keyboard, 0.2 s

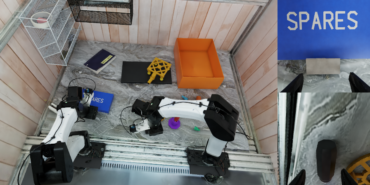R 84 851 297, 4 100 -2, -23 3 97, 55. L -254 850 393, 9 93 36, 98 -2 -20, 69. Camera 894, 1 85 52, 100 -1 0

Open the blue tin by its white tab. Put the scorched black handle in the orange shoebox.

R> f10 x1 L> f11 x1
